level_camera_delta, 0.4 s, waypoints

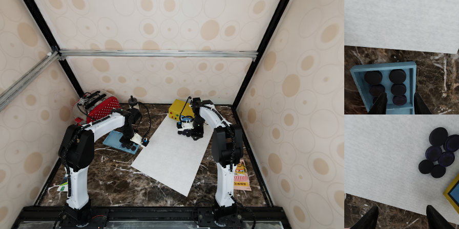R 151 747 520, -3 100 3, 7 -3 100, 67. L -220 780 467, 0 100 -2, -37 -2 -93, 36. Camera 845, 1 74 67, 100 -2 0

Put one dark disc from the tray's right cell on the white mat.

R573492449503573516527 L501534504501495500501
